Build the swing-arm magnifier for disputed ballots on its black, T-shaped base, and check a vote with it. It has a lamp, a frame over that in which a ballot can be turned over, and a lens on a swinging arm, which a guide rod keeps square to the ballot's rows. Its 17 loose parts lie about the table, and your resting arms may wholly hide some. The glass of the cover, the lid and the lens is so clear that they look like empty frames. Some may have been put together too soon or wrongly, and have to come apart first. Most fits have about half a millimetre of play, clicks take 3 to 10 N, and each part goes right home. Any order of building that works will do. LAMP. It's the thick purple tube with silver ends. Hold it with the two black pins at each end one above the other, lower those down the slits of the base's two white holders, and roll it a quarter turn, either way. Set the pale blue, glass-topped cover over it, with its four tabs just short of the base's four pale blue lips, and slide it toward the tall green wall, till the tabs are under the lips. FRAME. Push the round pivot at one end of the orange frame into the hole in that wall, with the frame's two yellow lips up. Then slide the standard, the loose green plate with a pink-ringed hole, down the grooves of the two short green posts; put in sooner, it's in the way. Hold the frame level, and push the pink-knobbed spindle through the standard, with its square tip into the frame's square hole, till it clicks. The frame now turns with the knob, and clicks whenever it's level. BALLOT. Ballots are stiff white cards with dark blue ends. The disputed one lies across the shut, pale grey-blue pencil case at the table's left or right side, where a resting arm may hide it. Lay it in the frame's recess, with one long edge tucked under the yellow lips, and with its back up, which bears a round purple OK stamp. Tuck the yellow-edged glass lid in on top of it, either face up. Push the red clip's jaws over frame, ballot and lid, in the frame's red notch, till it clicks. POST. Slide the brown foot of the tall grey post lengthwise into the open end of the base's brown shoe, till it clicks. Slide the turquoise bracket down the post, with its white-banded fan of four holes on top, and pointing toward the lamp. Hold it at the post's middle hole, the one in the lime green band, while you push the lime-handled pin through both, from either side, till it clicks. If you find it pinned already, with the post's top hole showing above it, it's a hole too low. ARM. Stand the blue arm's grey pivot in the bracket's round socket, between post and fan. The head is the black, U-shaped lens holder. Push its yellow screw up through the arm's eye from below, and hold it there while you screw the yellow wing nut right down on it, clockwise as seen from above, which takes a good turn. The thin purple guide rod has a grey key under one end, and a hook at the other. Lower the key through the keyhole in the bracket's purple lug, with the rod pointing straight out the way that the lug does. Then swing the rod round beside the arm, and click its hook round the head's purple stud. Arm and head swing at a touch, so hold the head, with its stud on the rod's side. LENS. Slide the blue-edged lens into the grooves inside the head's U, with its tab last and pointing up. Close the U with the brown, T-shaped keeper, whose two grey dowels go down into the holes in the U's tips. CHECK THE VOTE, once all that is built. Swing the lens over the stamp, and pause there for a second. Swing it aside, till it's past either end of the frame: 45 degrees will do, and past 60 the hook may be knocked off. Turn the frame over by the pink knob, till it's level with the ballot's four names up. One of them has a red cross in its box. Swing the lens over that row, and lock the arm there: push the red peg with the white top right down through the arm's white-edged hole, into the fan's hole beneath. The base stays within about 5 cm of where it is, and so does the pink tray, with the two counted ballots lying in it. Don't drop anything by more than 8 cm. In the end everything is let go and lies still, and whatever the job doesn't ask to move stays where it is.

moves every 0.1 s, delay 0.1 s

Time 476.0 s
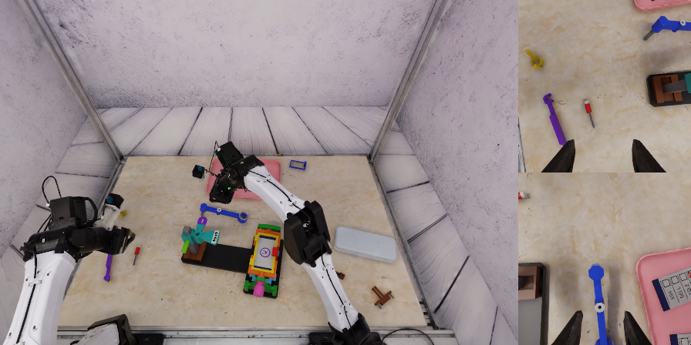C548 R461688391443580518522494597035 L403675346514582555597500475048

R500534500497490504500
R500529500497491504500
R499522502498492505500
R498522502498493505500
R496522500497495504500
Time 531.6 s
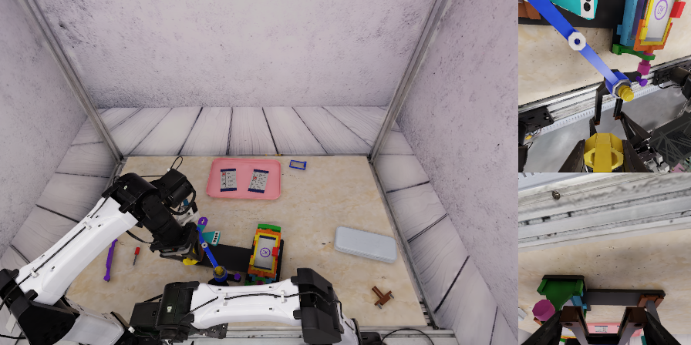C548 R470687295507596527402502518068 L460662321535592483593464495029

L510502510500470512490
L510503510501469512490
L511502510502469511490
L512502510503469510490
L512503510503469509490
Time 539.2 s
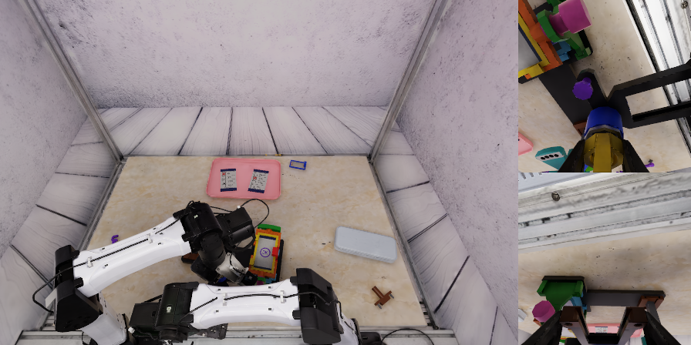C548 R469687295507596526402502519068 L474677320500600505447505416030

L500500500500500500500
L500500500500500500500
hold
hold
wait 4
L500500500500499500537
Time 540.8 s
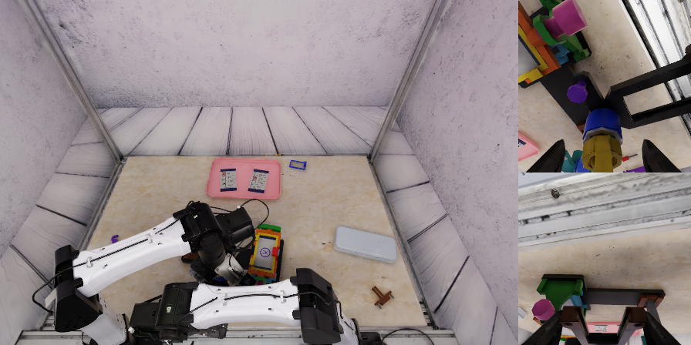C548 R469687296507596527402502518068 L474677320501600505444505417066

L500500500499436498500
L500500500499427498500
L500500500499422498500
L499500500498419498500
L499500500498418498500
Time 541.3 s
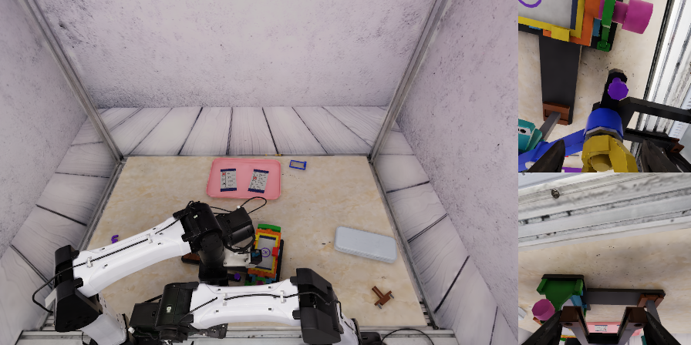C548 R469687296507596527402502518068 L473677320500600505516505401066

L500500500498418498500
L501500500498418498500
L501500500498418499500
L501500500498417499500
L501500500498417499500
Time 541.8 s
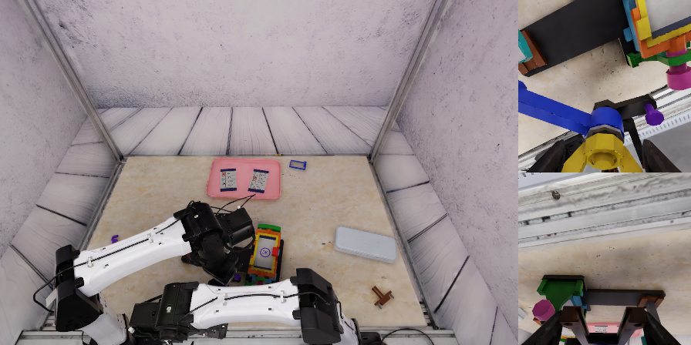C548 R469687295507596527402502518068 L473677320500600504590502457066

L500500500498417498500
L500499501498417499500
L500500501498417499500
L499499502498417499500
L499500502498439499500
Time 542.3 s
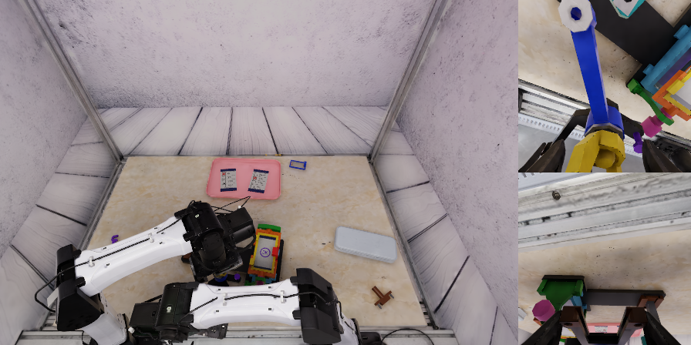C548 R469687295507596527402502518068 L474677319501600501586499551066

L499500503499462500500
L499500503499480501500
L499500503500490501500
L499500503500494501500
L499500503500496501500
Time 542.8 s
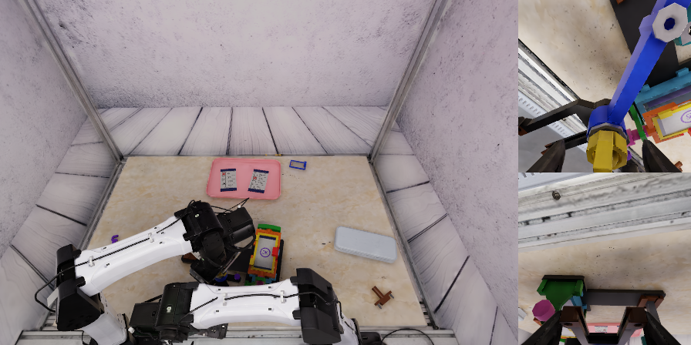C548 R469687295507596527402502518068 L474677319501600501559499581066

L499500502
L499500502
hold
hold
hold
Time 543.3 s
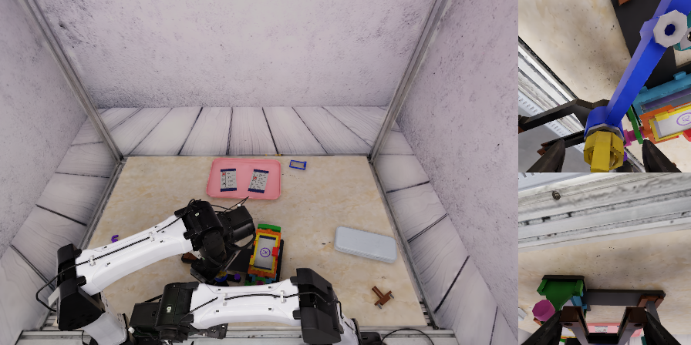C548 R469687295507596527402502518068 L474677319501600501556499583066

hold
L498500500
hold
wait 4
R500498500 L498500502498501499500
R501497500 L497501504496500498500
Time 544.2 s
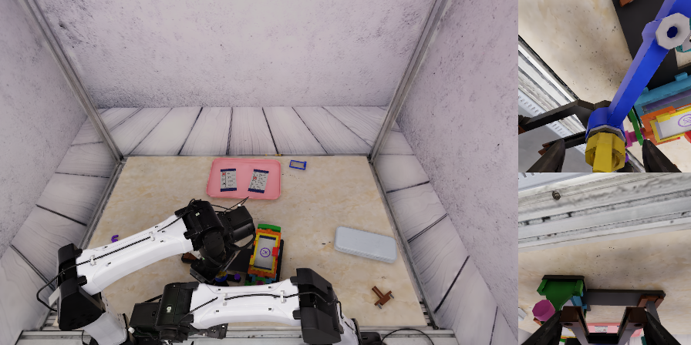C548 R469687295507596527402502518068 L474677319501600500556499583066

R500497500 L498501502496500498495
R500497500 L500501498496501498495
R500497500 L502501495497502498494
R500498500 L502501495497501498494
R500498500 L502501496498501499494
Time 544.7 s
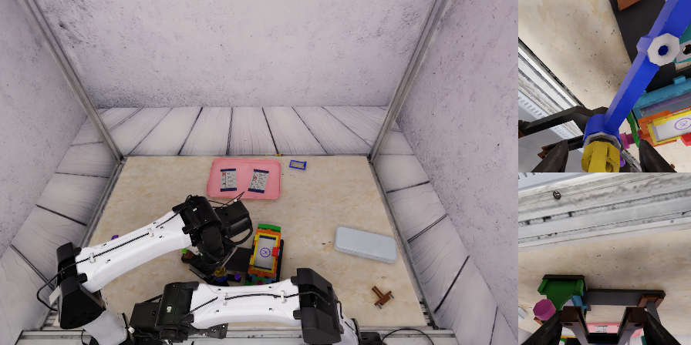C548 R470687295507596527402502518068 L473677321502600499556500583059

L502501496498501499494
L501501496498501499494
L501501497499500499494
L500501498499500500494
L500501499500500500494
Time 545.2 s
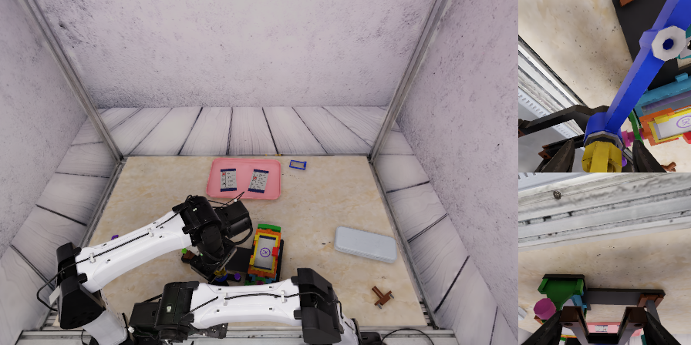C548 R470686295507596527402502518068 L473677321502600497556501583048

L500500499500500500494
L500500500500500500494
L500500500500500500494
L500500500500500500494
L500500500500500500494
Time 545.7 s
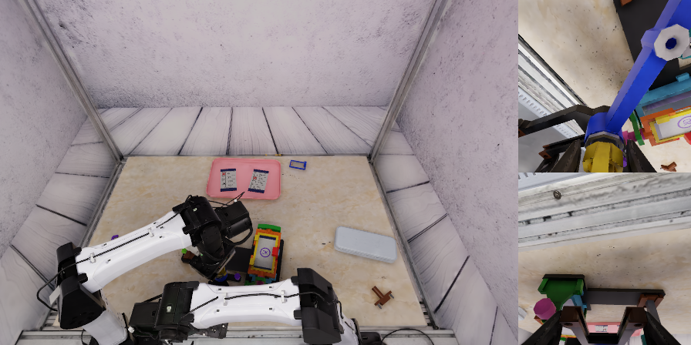C548 R470686295507596527402502518068 L473677320502600497556501583037

L500500500500500500494
L500500500500500500494
L500500500500500500494
L500500500500500500494
L500500500500500500495
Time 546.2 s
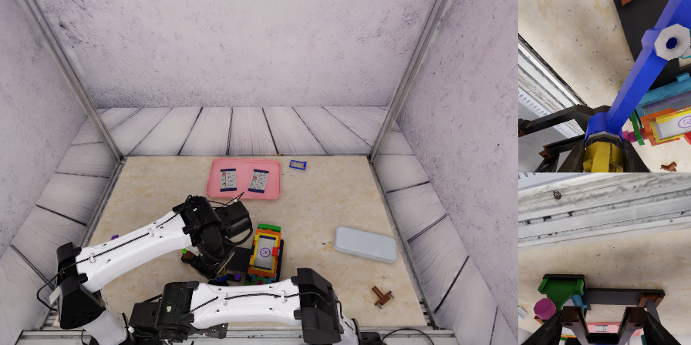C548 R470686295507596527402502518068 L473677320502600497556501583030

L500500500500500500507
hold
hold
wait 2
L500500500501518500500
L500500500502536500500
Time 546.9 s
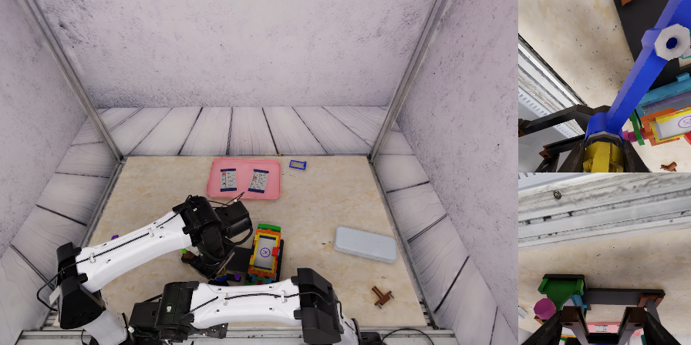C548 R470686295507596527402502518068 L473677320502600497557501582030

L500500500502551500500
L500500500502559500500
L499500500502563500500
L499500500502565500500
L498500500502566501500
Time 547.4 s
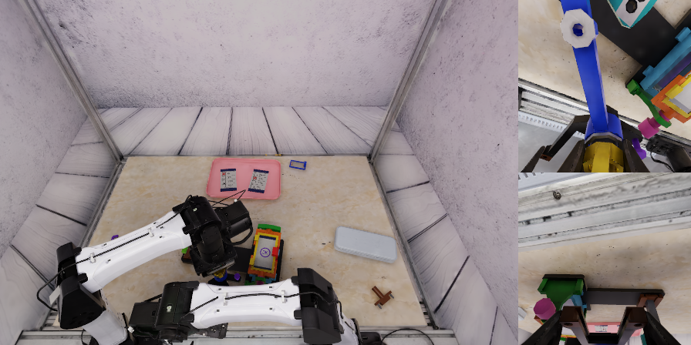C548 R469686295507596526402502518068 L473677321503600498593498537030

L498500499503567501500
L497500499503567502500
L497500499503568502500
L496500499503568502500
L496500500504568502500
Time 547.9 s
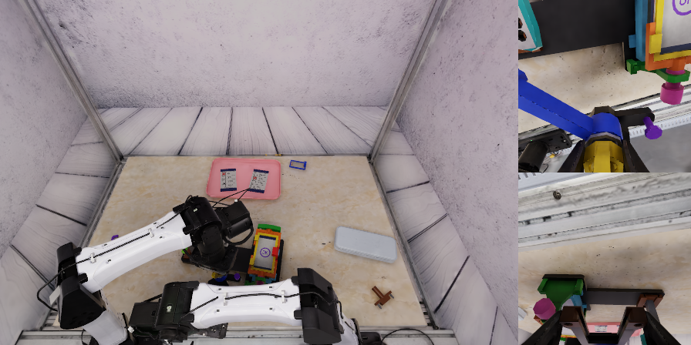C548 R469686295507596526402502518068 L474677321503600498592496462030

L495500500504568502500
L495500500504568502500
L495500500504567502500
L494500501505567502500
L494500501505568502500
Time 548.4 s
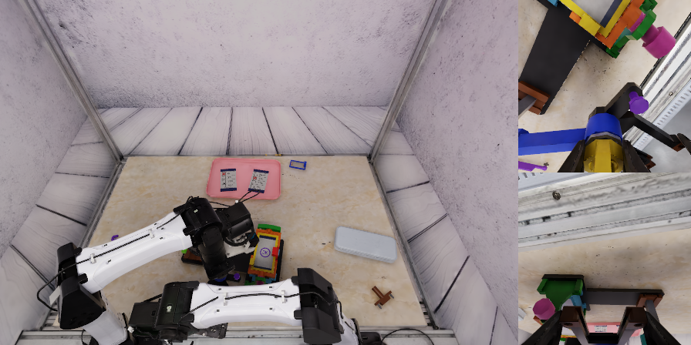C548 R469686295506596526402502518068 L474677320503600499538497408030

L494500501505568501500
L495500501505568501500
L495500502505567501500
L495500502504549501500
L495500503503531501500
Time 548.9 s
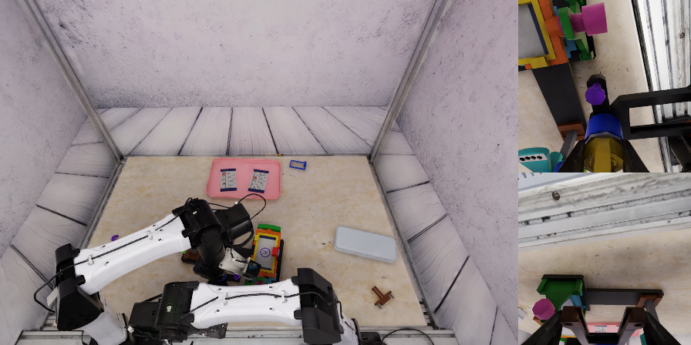C548 R469686295506596526402501518068 L474677320504600499462501407030

L495499503503517501500
L495499503503510501500
L500500500500500500500
L500500500500500500500
hold
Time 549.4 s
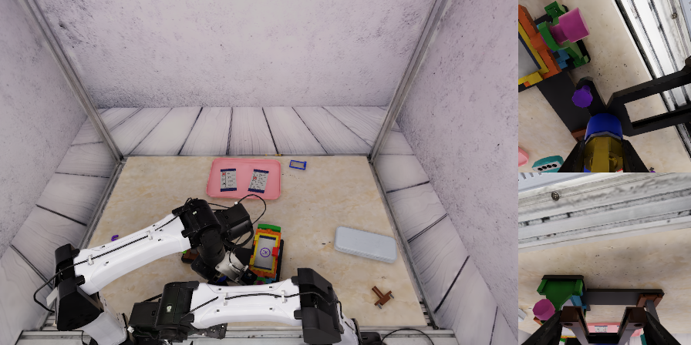C548 R469686295506596526402501519068 L474678320505600499447501415030

hold
L500500501500502500500
L499500501501505500500
L499500501501508500500
L499500501501511500500
L499500500501512500500
L500500500500500500500
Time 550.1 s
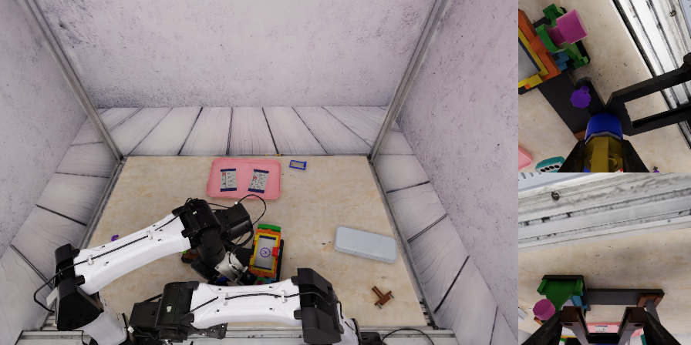C548 R469686295506596526402501519068 L475678320505600499444502417030

L500500500500500500500
hold
hold
L500500500500499500521
L500500500500499500521
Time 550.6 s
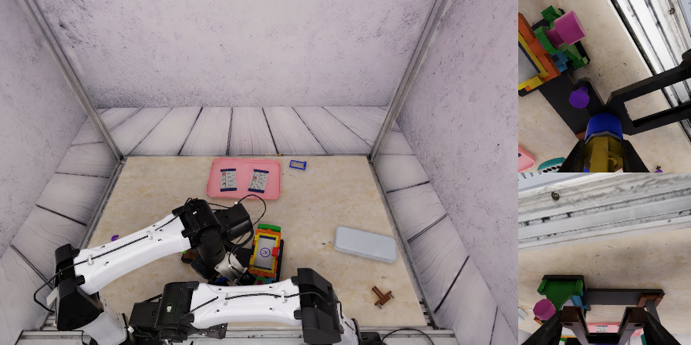C548 R469686295507596526402502519068 L474678320505600499442502418034

L500500500500499500512
R497500498
R496500498 L502499500
R496500498 L502499500
R496500498 L502499500
R496500498 L502499500
R496500498 L502499500
R496500498 L502499500
R496500499
R496500499 L502499500
R497500499
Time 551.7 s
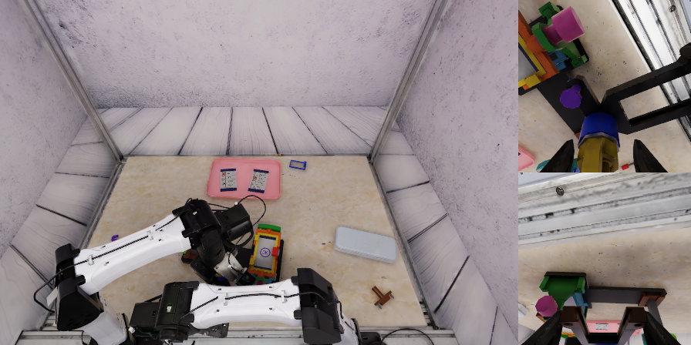C548 R470686296508596528402503518068 L474678320504600499443501418050

R497500499
R498500500
hold
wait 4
L500492498499499500500
L499484496498498500500
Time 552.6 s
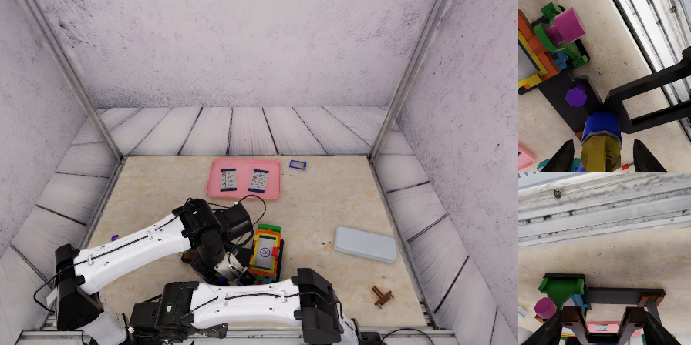C548 R470686296507596527402502518068 L474677320504600499443502418050

L499477496
L497476496498499501500
L495487495497499502500
L493496494497499503500
L493503494497500504500
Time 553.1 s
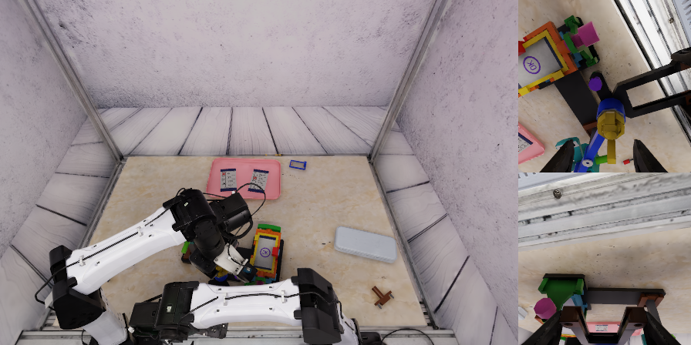C548 R470686296507596527402502518068 L476668321509600502444506417050

L495504495497500503500
L496503497498500503500
L496503497498500502500
L497503497
L498503498
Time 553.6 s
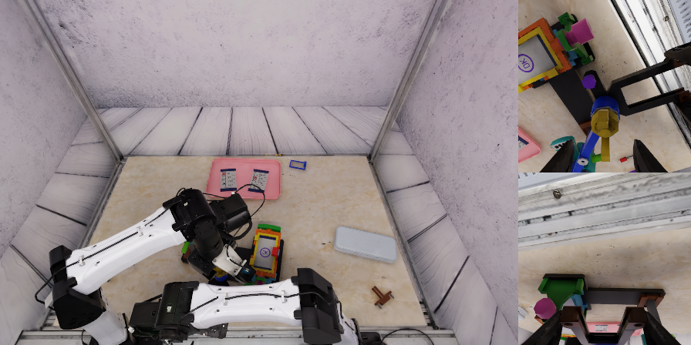C548 R470686296507596527402502518068 L475668320507600500445504417050

L499503498
L499503499
L499503499
hold
hold
